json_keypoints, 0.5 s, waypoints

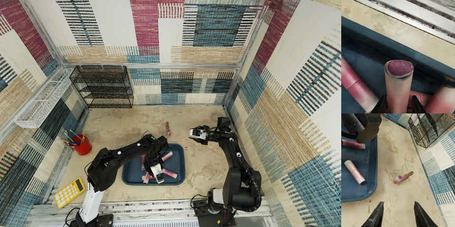R 331 -245 205, 51 75 -43, 82 -26 51, 44. L 189 -22 48, -37 -7 -93, -27 96 4, 36. Camera -116 -48 911, 65 -10 -75, -14 -99 2
{"right": {"points": [270.0, -334.3, 256.7, 304.7, -236.4, 188.7, 357.2, -253.2, 221.6]}, "left": {"points": [233.6, -13.8, 159.0, 181.6, 4.6, 48.8, 196.9, -49.1, 46.8]}}

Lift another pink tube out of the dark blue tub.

{"right": {"points": [269.9, -334.3, 256.6, 304.7, -236.4, 188.5, 356.9, -253.0, 221.3]}, "left": {"points": [235.1, -16.1, 158.2, 184.3, 0.7, 47.1, 199.8, -53.4, 46.1]}}
